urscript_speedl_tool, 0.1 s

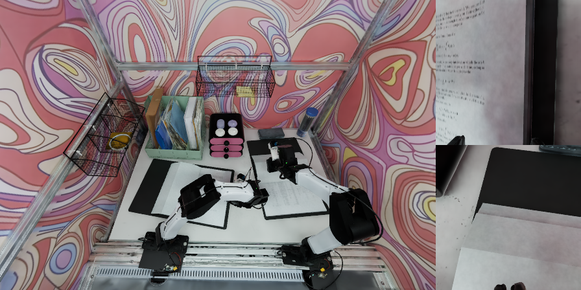R 255 781 525, -17 70 70, 97 0 23, 1. L 23 857 374, -46 75 48, 80 59 -15, 43. Camera 891, -2 77 63, 100 2 0

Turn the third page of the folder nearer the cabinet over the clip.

speedl(in_tool([0.000, 0.000, 0.000, 0.00, 0.00, 0.00]), a=5) # right
rq_move(252) # right
speedl(in_tool([0.018, -0.020, 0.023, 0.03, -0.06, -0.07]), a=5) # left
rq_move(137) # left
